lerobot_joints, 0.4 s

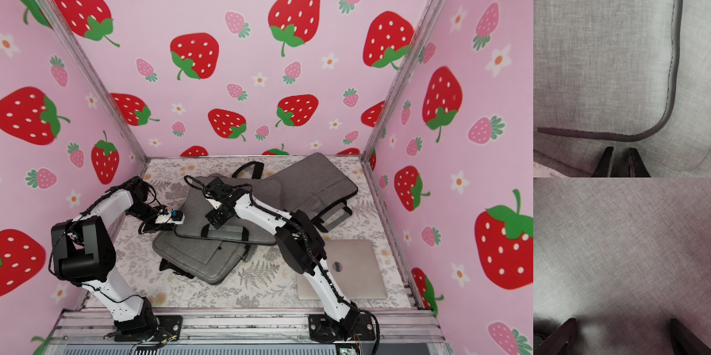R joints 48 129 109 -41 -1 -1, 372 107 81, 31 38 -87, 75 -66 -2, 85. L joints 10 105 75 -64 22 105, 321 302 66, 1 -38 -92, -100 6 -3, 12. Camera -92 -88 879, 63 1 -78, 0 -100 -2
{"right_j1.pos": 48.3, "right_j2.pos": 128.7, "right_j3.pos": 109.0, "right_j4.pos": -41.1, "right_j5.pos": -1.1, "right_j6.pos": -0.8, "right_grip.pos": 92, "left_j1.pos": 10.3, "left_j2.pos": 105.3, "left_j3.pos": 75.0, "left_j4.pos": -63.6, "left_j5.pos": 21.6, "left_j6.pos": 104.6, "left_grip.pos": 13}

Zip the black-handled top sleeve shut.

{"right_j1.pos": 47.8, "right_j2.pos": 129.6, "right_j3.pos": 108.6, "right_j4.pos": -42.4, "right_j5.pos": 0.0, "right_j6.pos": -0.8, "right_grip.pos": 93, "left_j1.pos": 10.2, "left_j2.pos": 105.2, "left_j3.pos": 74.8, "left_j4.pos": -64.5, "left_j5.pos": 22.0, "left_j6.pos": 103.8, "left_grip.pos": 9}
